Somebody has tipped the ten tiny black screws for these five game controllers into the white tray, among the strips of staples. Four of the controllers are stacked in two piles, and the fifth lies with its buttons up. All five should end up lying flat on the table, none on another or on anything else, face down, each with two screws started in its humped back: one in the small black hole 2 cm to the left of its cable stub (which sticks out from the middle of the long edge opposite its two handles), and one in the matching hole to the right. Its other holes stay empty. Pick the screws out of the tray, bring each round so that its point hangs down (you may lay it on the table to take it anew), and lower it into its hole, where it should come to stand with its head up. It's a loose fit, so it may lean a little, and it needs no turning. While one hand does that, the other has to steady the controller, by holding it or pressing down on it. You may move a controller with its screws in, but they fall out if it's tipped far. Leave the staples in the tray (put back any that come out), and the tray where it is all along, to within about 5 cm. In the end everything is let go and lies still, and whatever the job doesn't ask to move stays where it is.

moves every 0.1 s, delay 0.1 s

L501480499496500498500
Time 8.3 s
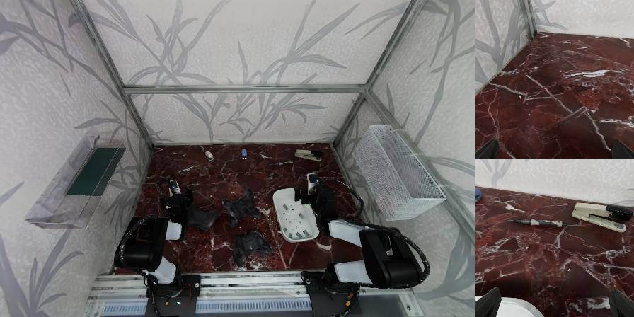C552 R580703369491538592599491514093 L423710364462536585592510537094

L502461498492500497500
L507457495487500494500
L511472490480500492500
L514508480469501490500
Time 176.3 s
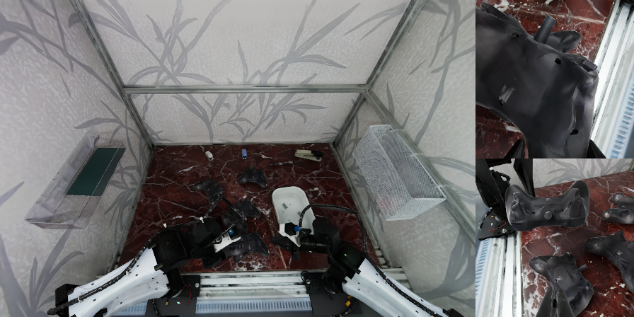C552 R529687301407533515519509598002 L487688293548586518539498408051

R477463500511502526499
R480468505510503523499
R482471508509504520500
R484476508508503517500
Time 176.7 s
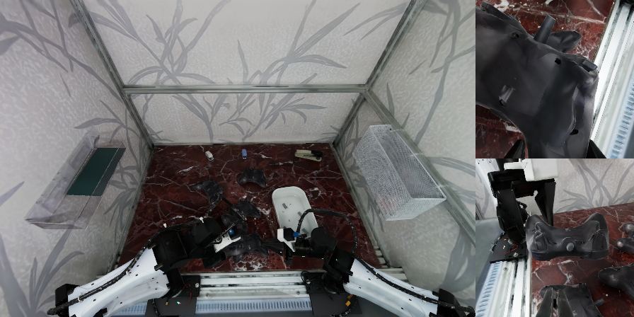C552 R521683298402515513514508599002 L487688293548586518539498408051

R487477506508503516499
R490475506508503515499
R492477504508503514499
R493480503507502513499
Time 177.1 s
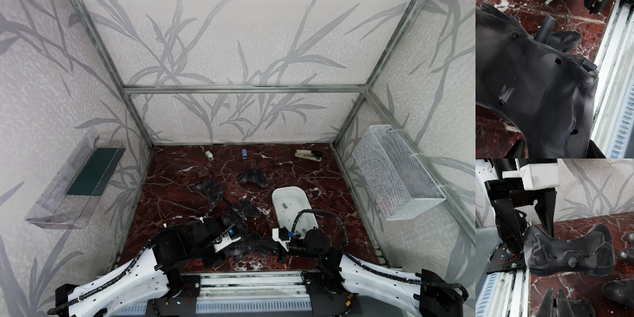C552 R516683298401509513514507599002 L487688293548586518539498408051

R493481503507502513500
R495483503506502512500
R498483502506502511500
R502482502506502510499
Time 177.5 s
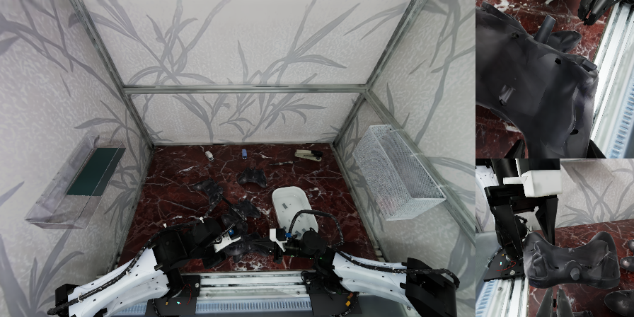C552 R513682299401504513513506599002 L487688293548586518539498408051

R503484502505502509500
R503487502504502507500
R503490502503502506500
R502491502503502505500
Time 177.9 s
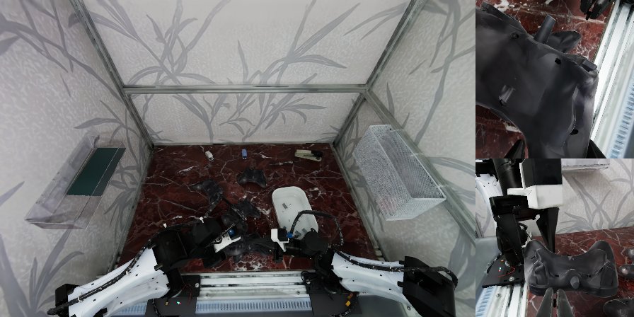C552 R513680299401500513513504599002 L487688293548586518539498408051

R502491502502502504500
R501492501502501503499
R501494501
R500496500
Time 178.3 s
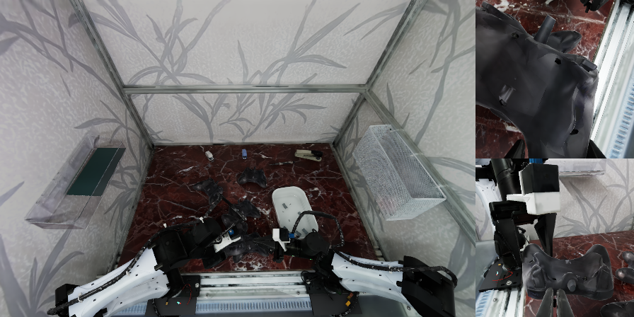C552 R513679299401497515515503599002 L487688293548586518539498408051

R500498500
hold
hold
hold
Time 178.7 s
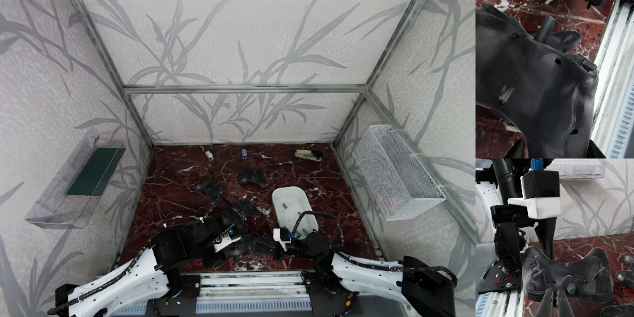C552 R513678299401496515515503599002 L487688293548586518539498408051

hold
R496494502501501503499
R491488504503502505499
R487489505503502505499
R484488505502502504499
R482484506503502505499
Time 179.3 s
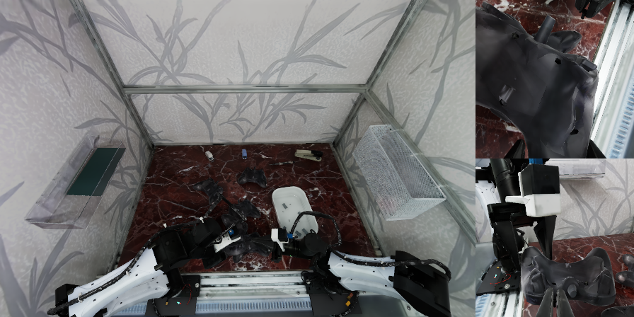C552 R511679299401495515515503599002 L487688293548586518539498408051

R482483506503501505499
R483488505502501503499
R485492503501500502499
R487494502
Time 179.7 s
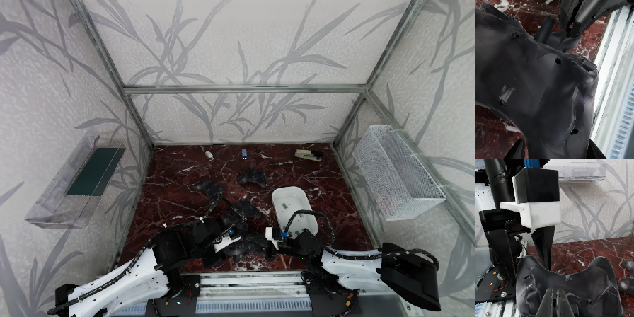C552 R506678300401494515515502599002 L487688293548586518539498408051

R489495502501500501500
R491497502500500500500
R493498502
R494502502500500499499
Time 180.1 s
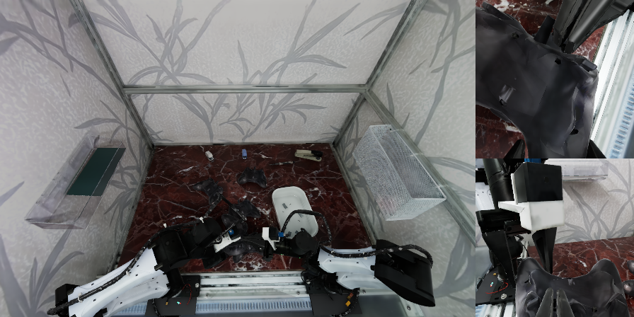C552 R504678300401494515515503599002 L487688293548586518539498408051

R495503502
R496499501
R496499501
R496499501
R496499501
R496499501
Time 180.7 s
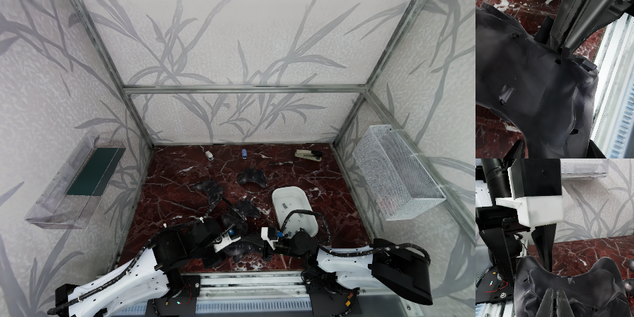C552 R504679300401495515515503599002 L487688293548586518539498408051

R496499501
R497498501
R498498501
hold
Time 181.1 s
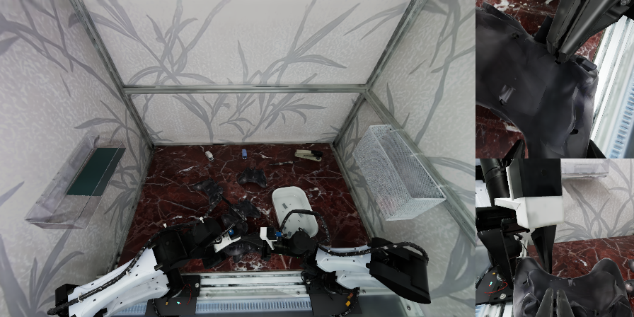C552 R503679301401495515515503599002 L487688293548586518539498408051

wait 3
R500502499
R500503499499500498500
R500505499
R500507500
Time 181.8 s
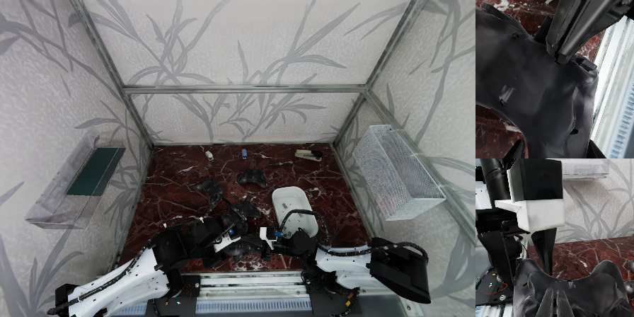C552 R503679300401495515515503599002 L487688293548586518539498408051

R501506500499500498499
R501508500
R501506500
R501505500
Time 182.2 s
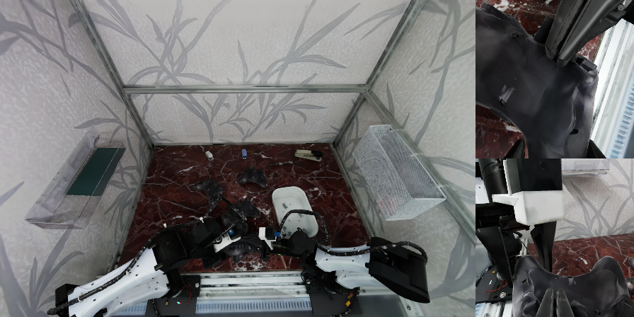C552 R502680300401497515515503599002 L487688293548586518539498408051

R501504499
R502504499
R502504499
R502504499
R502504499
R502504499
R502504499
R502504499
R501504499
R501504500
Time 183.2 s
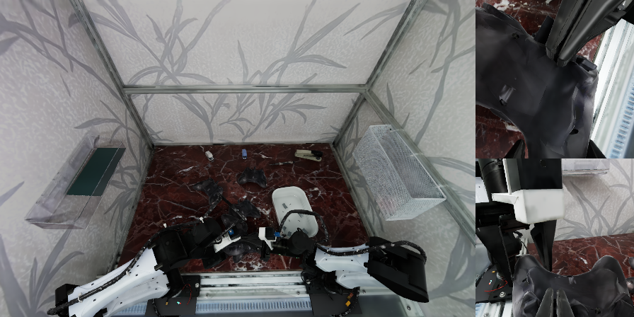C552 R503680300401497515515503599002 L487688293548586518539498408051

R501503500
R500503500
R500503500
R500503500
R500503500
R500503500
R500503500
R500503500
R500502500
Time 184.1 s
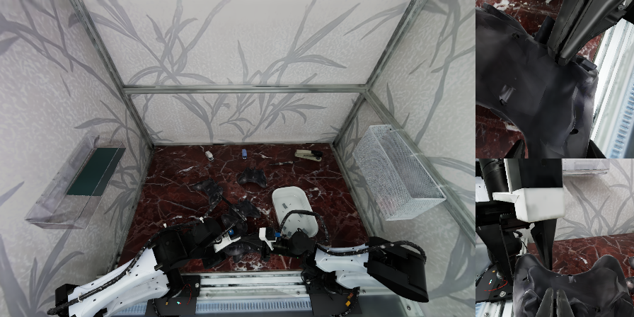C552 R503681300401497515515503599002 L487688293548586518539498408051

R500503500
R500502500499499498514
R500502500499499498508
R500502499499499498505
R499501498 L501498501
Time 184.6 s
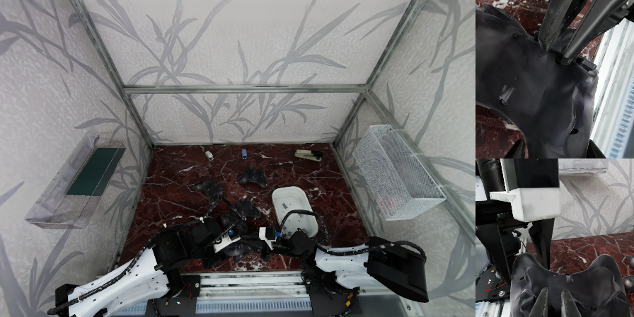C552 R503681301401497516515504599010 L486688293548586518539498408051

R499500498 L501498501
L501498501
L502498501
R499498500 L502498501
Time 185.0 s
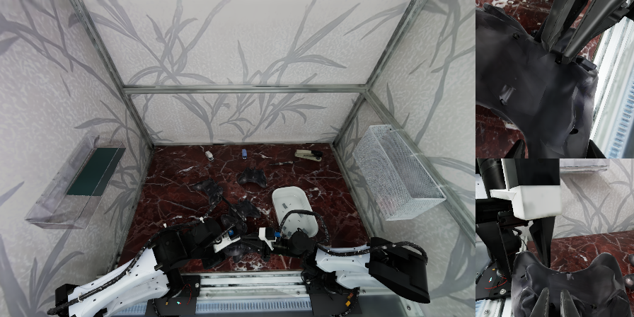C552 R503681300401498515515504599009 L486688293547586518539497408051

R499496500500500501500 L502498501
R499491500501500503500 L502498502
R500487500502500504500 L502498502
R504484500503501506500 L502498502
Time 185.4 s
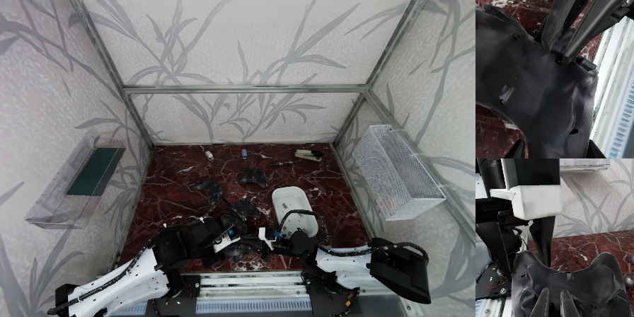C552 R503681300401499515515504599009 L486688293547586518539497408051

R508481499503501507500 L502498501
R520480497503501507500
R532480494503501506500
R534488500506499498500 L496502500
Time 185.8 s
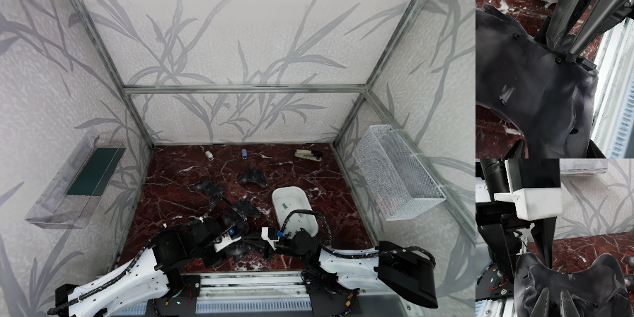C552 R506679300401497515515503599009 L488687294550584519538498408051

R530498510508498490500 L493505498498500503490
R524511516509497482500 L492506497498500504490
R520517514509494477500 L493506496498500504490
R519514511510492478500 L482508506498493503490
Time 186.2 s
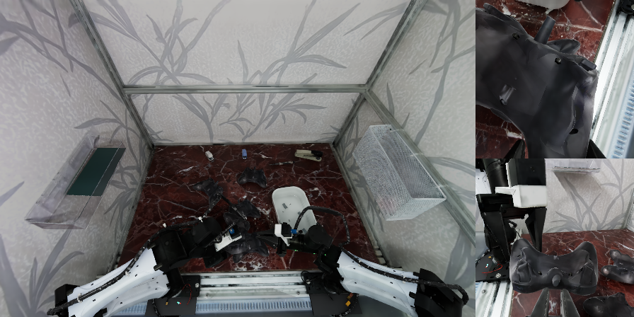C552 R517678304402505517516496599009 L488686294551584519538498408051

R519513509510490479500 L471509516499486501490
R514510504508491484500 L473509517500486500490
R514509503509491484505 L471514516499486501490
R516509506510491484505 L470518516498486501490
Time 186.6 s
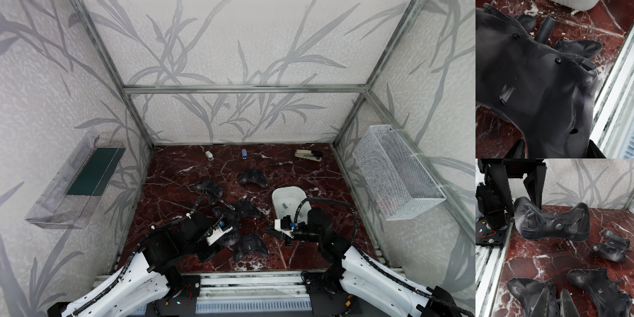C552 R523683309404526512509487599009 L481685300550582529551499414051

R513504508509492487500 L474517514498488501490
R515504510510492486500 L473516515498487500490
R516507509510490485500 L474514515499487499490
R514504508509492488500 L479514513498489499490
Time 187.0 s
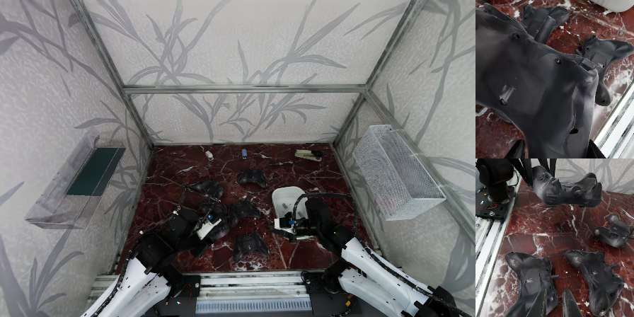C552 R528686312409541508501481598013 L472688306544581538566500425051

R515505509510491487500 L478514515499488499490
R517508509510490485500 L478513518499488497490
R514505510509491487500 L481512516499490497490
R515506512509491486505 L482519518500490497490
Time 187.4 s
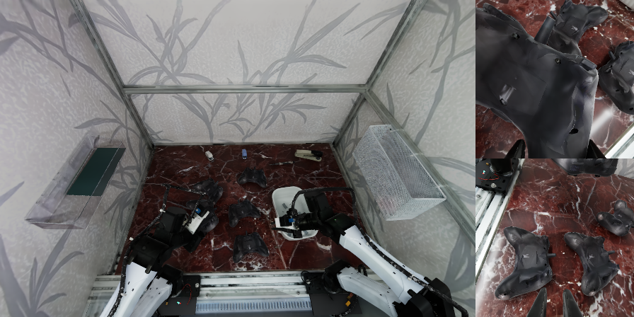C552 R533688315416554504490477597013 L462690312536581547580500440051

R517509512509491484505 L485525518501491496490
R517509514508493485500 L487526517501492496490
R518510514508493485500 L491532513501494497490
R519510514507492484500 L500536510503498497490
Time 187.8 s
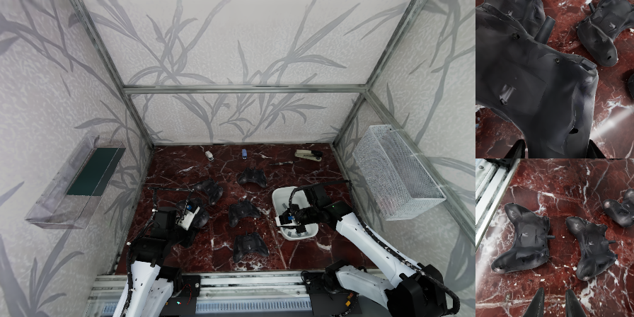C552 R537690319423564501479474594017 L454697316529581551588498452051

R520510515507492484500 L503541508503500497490
R520510516507492483500 L503544506502500497490
R521512514507492483500 L503541507503499497490
R521512514506492483500 L504539508504499497490
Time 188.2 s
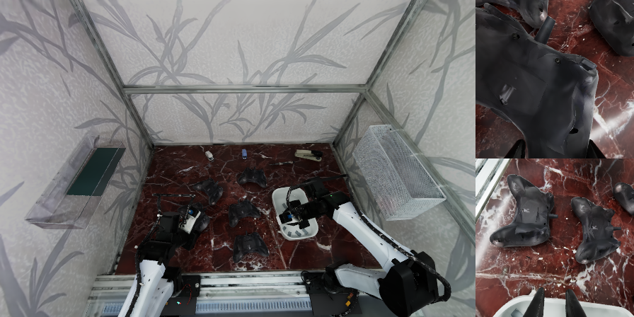C552 R541692322433574498468474591017 L454711317529582550588498453051

R524513517506490481500 L504533507504500497490
R527514520506489478500 L503527508504500497490
R530516521506487476506 L503520508504500497490
R532519520506486475506 L503517506503500497490
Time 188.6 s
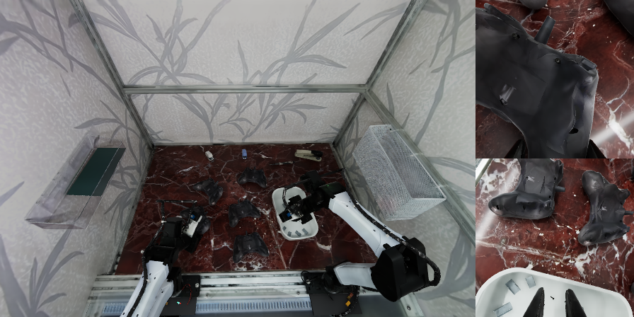C552 R547696327447585496456476586018 L454721317529581552588498453051

R533525518504486475500 L503514504503500497490
R532529518504485475500 L503513503502500497490
R527537515503486477500 L503510501
R522541512503488480500 L503507500
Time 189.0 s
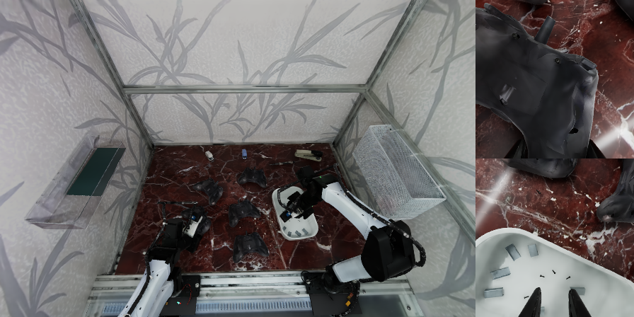C552 R554703332467594493440485579022 L454725319529579553589499454051

R517541511504490484500 L503505499
R512530508504493488500 L503507498
R508527507504494491500 L503507497
R505524507504495493500 L503507496
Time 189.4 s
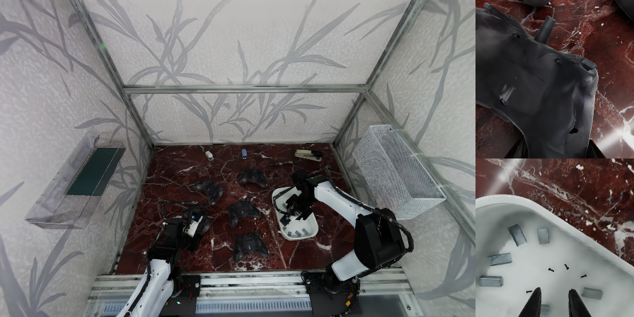C552 R558713334480598491433493573022 L454725319529579554589499454051

R505527504502496494500 L502506496
R505526503501497494500 L502504497
R504522504502497495500 L501504496
R503518504502497495500 L501504496
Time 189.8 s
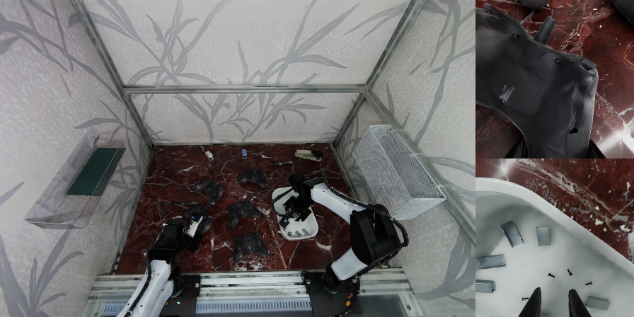C552 R558719335484598492430495572022 L455725320531578555588498453050

R503517503502497495500 L500504496
R504517502501498495500 L500504496
R504517501501498495500 L500504496
R504516500501498496500 L500504496
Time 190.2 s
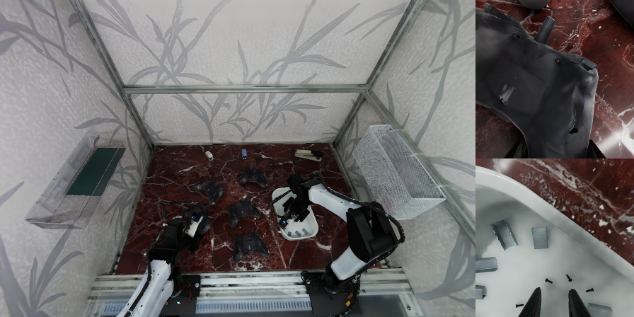C552 R558722335486599492429495570022 L455725320531577555588498453050

R504513500501498496500 L500504496
R504510500501498496500 L500504496
R504508501501498496500 L500504496
R504508500500499497500 L500504496
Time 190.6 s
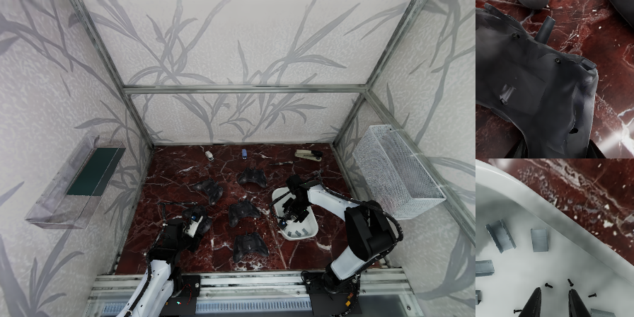C552 R558724335487599493429495570022 L455725320531577555589498454050

R504508499500499497500 L499503497
R504508499500499497500 L499503497
R504506499500499497500 L499503497
R502504500 L499503496
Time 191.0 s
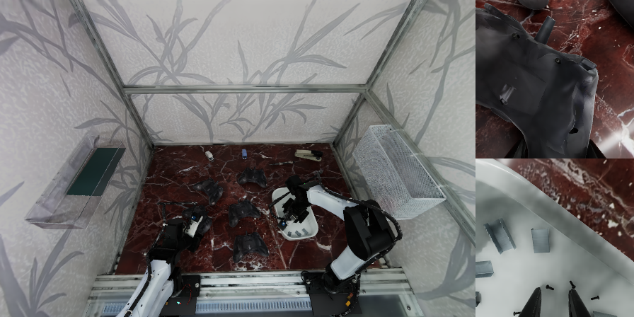C552 R558725335488599493428496570022 L455725320531577555588498453050

L499503496
L499503496
L499503496
L500503496
